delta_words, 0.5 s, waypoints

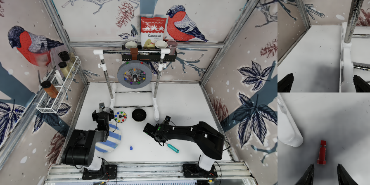R 190 851 362, 34 72 61, 87 0 -49, 39. L -257 796 469, -29 36 89, 96 12 27, 99. Camera 894, 1 77 63, 100 -1 0

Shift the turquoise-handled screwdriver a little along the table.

R right 32 up 10 near 60 tipnear 18 ccw 33 tipright 5 open 1
